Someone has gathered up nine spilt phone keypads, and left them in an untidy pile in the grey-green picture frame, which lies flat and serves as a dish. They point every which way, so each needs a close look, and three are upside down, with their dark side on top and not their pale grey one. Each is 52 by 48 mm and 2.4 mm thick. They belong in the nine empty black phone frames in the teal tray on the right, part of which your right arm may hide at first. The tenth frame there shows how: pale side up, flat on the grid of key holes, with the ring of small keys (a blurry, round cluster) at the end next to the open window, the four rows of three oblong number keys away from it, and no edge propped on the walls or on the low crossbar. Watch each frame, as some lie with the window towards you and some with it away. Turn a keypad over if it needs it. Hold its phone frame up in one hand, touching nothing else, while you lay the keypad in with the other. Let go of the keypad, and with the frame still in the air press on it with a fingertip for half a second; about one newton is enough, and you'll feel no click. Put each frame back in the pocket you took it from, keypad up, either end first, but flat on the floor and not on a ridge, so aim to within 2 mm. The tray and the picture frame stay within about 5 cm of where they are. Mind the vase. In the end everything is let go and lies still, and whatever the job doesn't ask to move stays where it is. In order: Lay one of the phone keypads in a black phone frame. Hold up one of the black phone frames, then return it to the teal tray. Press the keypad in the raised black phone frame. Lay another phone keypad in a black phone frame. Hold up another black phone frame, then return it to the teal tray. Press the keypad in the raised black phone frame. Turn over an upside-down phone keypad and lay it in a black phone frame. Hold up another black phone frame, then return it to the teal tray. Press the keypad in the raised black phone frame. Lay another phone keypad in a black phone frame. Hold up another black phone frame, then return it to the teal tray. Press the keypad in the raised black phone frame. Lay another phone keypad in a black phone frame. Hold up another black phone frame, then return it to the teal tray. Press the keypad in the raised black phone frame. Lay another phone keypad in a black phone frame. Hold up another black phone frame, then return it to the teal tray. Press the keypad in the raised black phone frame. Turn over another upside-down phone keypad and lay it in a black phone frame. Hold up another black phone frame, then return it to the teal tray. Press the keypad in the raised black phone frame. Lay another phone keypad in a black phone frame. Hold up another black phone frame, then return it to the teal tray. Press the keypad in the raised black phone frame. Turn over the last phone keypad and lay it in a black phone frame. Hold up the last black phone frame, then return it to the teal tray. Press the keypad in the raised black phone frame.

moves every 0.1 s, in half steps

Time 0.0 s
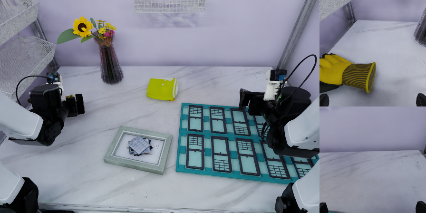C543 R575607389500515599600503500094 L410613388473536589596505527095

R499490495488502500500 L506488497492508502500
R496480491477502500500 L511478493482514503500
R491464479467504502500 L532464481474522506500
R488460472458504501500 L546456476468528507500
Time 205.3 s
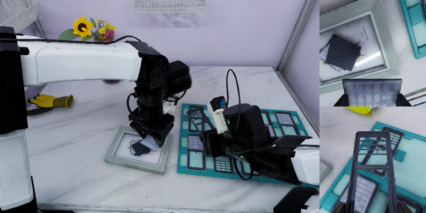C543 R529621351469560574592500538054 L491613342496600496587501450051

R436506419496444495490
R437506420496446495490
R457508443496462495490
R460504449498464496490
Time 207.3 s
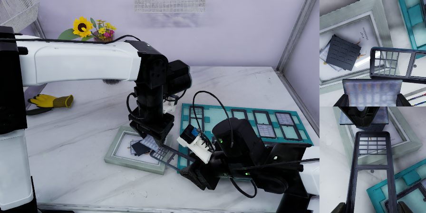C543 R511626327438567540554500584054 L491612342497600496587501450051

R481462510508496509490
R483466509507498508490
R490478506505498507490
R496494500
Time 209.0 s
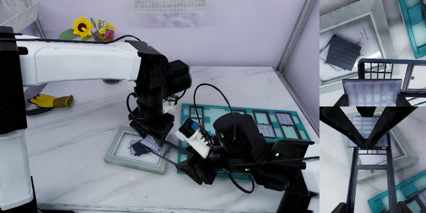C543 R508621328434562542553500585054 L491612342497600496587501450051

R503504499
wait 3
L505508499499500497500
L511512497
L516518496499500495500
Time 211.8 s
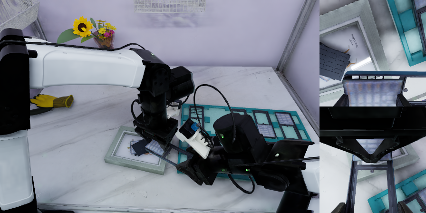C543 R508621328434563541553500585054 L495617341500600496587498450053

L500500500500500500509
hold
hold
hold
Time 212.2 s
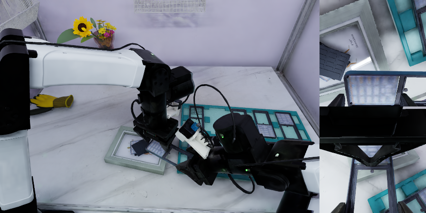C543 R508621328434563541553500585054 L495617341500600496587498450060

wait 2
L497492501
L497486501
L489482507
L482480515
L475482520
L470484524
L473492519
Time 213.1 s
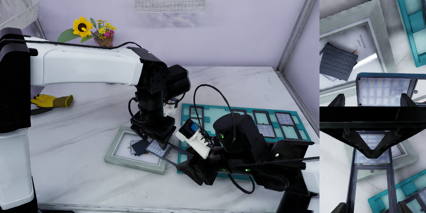C543 R508621328434563541553500585054 L492617344499600495587498452060

L480498511
L491502508503504495500
L499504509504504493500
R496496502 L499510509506504494500
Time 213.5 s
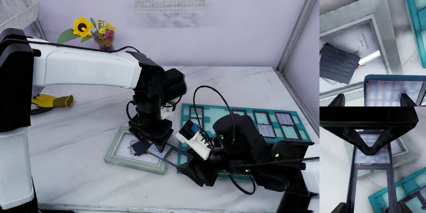C543 R509622327435564541553500585054 L491621343500600493587497451060

R495492504 L497516510505502496500
R494488506 L496510511506502497500
R493482508506500506490 L492502514507500500500
R489480507506500506490 L489498515506500501500
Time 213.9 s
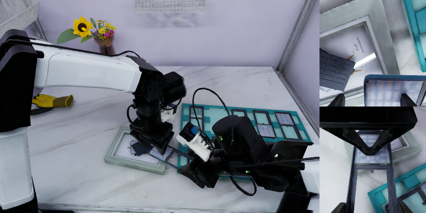C543 R510624327436566540553500584054 L492623343502600492587494450060

R489478507505500507490 L488496514506500501500
R491480508505500507490 L488496514506500501500
R491480508505500507490 L486496513505500503500
R489480507505500507490 L489496512505500503500
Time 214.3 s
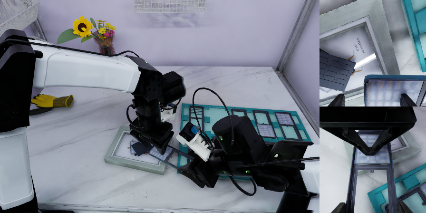C543 R510624327436566540554500584054 L492623343503600493586494450060

R490480506505498507490 L489496512505500503500
R491482504503500506490 L490498510505500503500
R491484504504500505490 L491500508504498505500
R492488502 L490488506504498505500
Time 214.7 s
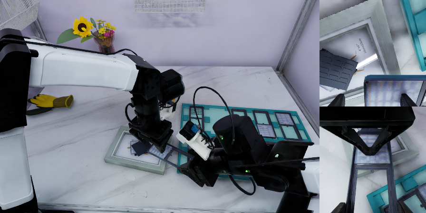C543 R509623328436565541554500584054 L491621344504600494586494449060

R494490503 L490474506503498506500
R494490503 L490464506
R496492502 L491458504
L495468501
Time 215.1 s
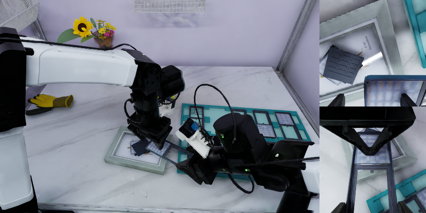C543 R508620329434562543554499584054 L490618345501600496586497450060

R502506497 L498478499
R506512494 L502484497
R506512494496500495490 L504486498
R506512497496500495490 L505486499
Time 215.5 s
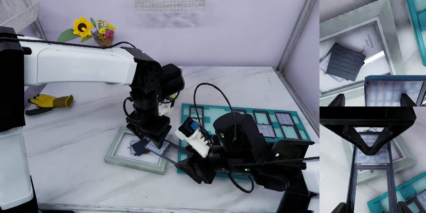C543 R508620329433561543553499585054 L490617345500600496586498450060

R506512497496500495490 L505486499
R506514497496500495490 L505488499
R507516495496500495490 L506492497
R507516495496500495490 L508494498
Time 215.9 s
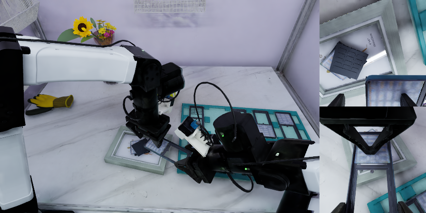C543 R507619329433560543553499585054 L489616345499600496586499450060

R509516496496500495490 L509494496499500495500
R509516496496500495490 L509496496499500495500
R508516493496500495490 L509496496499500495500
R507516495496500495490 L509496496499500495500
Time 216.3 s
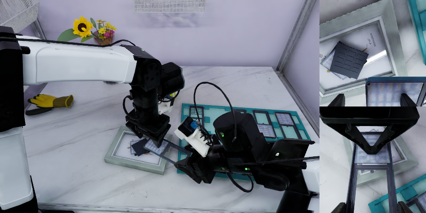C543 R507619328432560542553500585054 L489616345499600496587499450060

R507516495496500495490 L508496498
R507516495496500495490 L508496498
R507516495496500495490 L507496500
R507514495 L504496500
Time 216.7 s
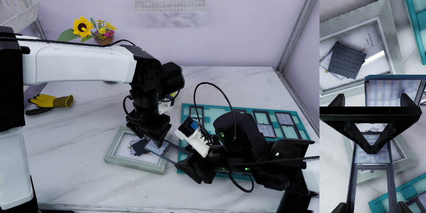C543 R507620328433561542553500585054 L490616345500600496587498450060

R505512496 L504496500
R505510496 L502498501
R504508498
R501504498
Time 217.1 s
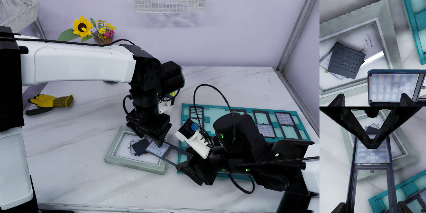C543 R508621328434563541553500585054 L490616345501600496587497450060

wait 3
L496486502
R500500500 L491474504
R507502500 L480462511
R516504500 L463458516
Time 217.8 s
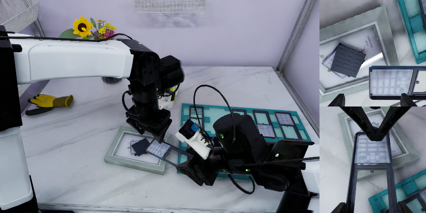C543 R509622328434563541553500585054 L490612346503600497587496451060

R528500507502514501490 L445468515505504496525
R537494512502524501490 L437482510511508488525
R550494526500536500490 L419496500519512483514
R560498544498546499490 L417504501524516479500
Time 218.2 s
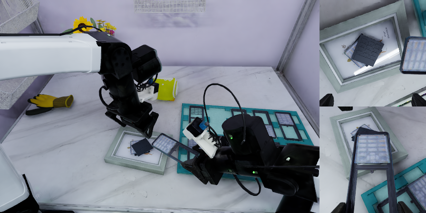C543 R513619330436560548560499580054 L478607347509600503586494450085

R551506536497538498490 L448508507519514483500
R550510542497538498490 L452508512521514480500
R550510545497540501490 L449512512522516478500
R547504547499538502490 L441518506520514481500
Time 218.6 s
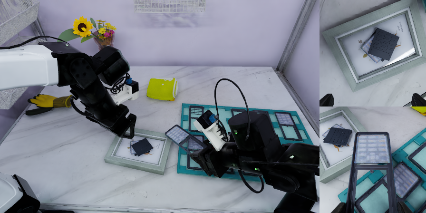C543 R521621337447562558574499568054 L466606346520597513584490446085

R545502554501540503490 L439510506524516479500
R544498560504542505490 L442508508526520475500
R541494558504540505490 L444512505521518480500
R540490562508540507490 L443510502522520478500
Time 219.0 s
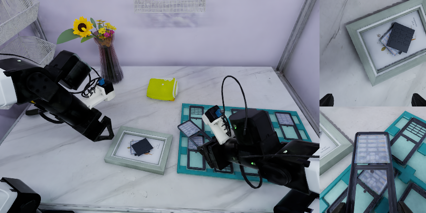C543 R528624344459564565584499554054 L453606346531592524581488443085

R540488567509542508490 L446508501525524477500
R535484564509540508490 L450512499521522480500
R537486572511544509490 L455510497524524479500
R543482582514550508490 L461508496524528475500
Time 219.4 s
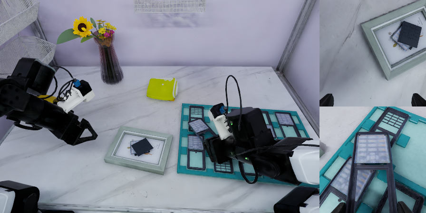C543 R534629351473567569593498538054 L442606346541585534579486440085

R532470573517540510490 L475512495518524480500
R528466576519540511490 L492508493517526482500
R523462576521538512490 L508506491517528482500
R528470576518540508490 L497508494515522481500
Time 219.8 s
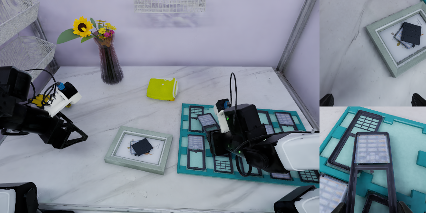C543 R540631359485566573598498522054 L436606346549578538574486435085

R521468560517532507490 L501508494511518485500
R517470554518530508490 L510506494506516490500
R516474548517528507490 L516510493502514492500
R517480547515528506490 L514512492500510493500
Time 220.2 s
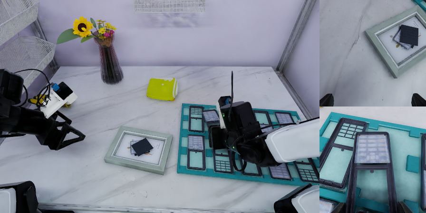C543 R542632364493565576599498511054 L436605346553575540571487431085

R516478544515528506490 L511514493497508494500
R513474542515526506490 L508514493497506494500
R512480535515526506490 L506512497496504495500
R510484531513528505490 L503508499
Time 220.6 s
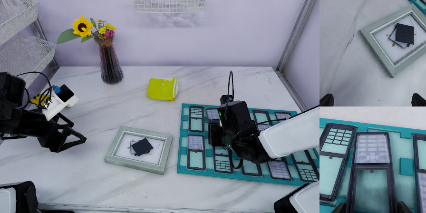C543 R545633367500564577600498502054 L437607345556574537569484429085

R511488529513530505490
R506484529513526505490
R504476525513520505490
R503476523511514504490
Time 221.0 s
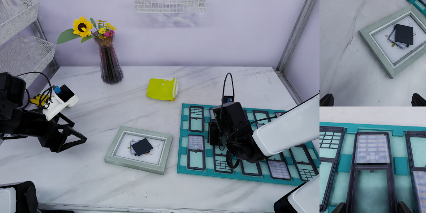C543 R546634369506563577600498493054 L437607346556574537568484429085

R502476520511512504490
R499476518510510503490
R499478518510508503490
R498482515508506502490
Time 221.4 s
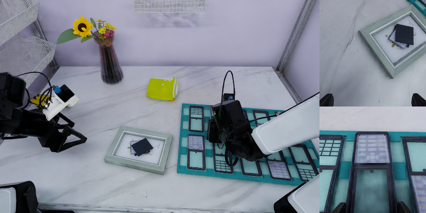C543 R546632371508561579600499490054 L437607346556574537568484429085

R500490507505504503490
R501496503
hold
hold
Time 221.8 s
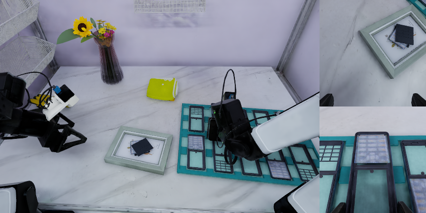C543 R546631371509560580599500489054 L437607346556574537568484429085

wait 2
R500510500
R500516500
R500520500
R499518497
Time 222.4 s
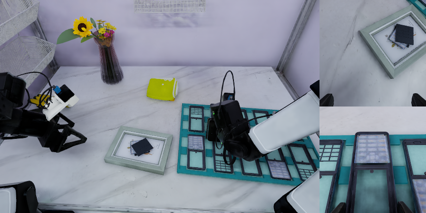C543 R546633372509559580599501489054 L437607346556574537568484429085

R500516496
R502514492
R503514490
R504514489
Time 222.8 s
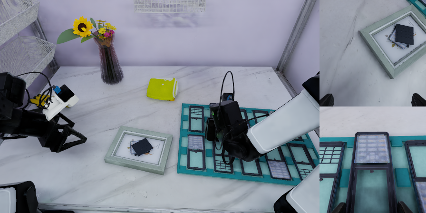C543 R545633373508558581599502489054 L437607346556574537568484429085

R505516487
R506518485495500497490
R506518485495500497490
R507518488
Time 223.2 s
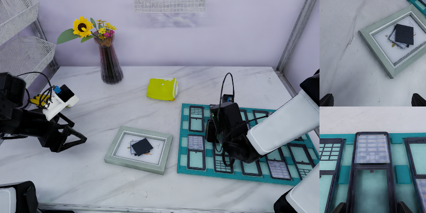C543 R546634372509559580599501489054 L437607346556574537568484429085

R504514493
R503510499
R502506501
hold
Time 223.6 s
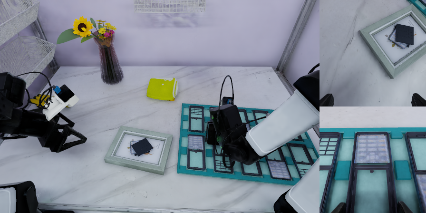C543 R546636371509560580599500489054 L437607346556574537568484429085

hold
hold
hold
hold
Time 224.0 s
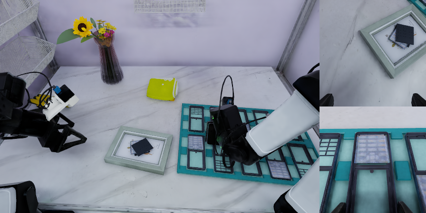C543 R546636371509559580599501489054 L437607346556574537568484429085

hold
R501502498500500500517
R500502500500500500517
R502502501500500500513
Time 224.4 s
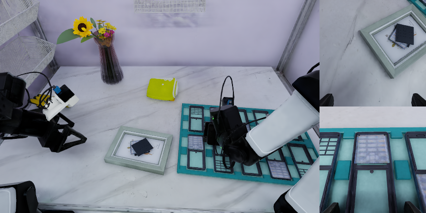C543 R546636371509559580599501489069 L437607346556574537568484429085

R500500500
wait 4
R500498500
R501494498
R500482500
R500470500
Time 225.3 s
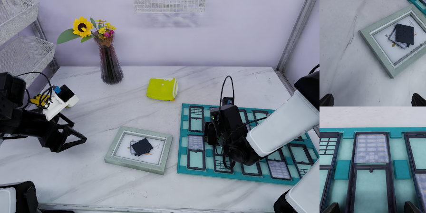C543 R546636371509560580599500489069 L437607346556574537568484429085

R499458502
R497450505
R488458505497488494493
R481468501491476488493
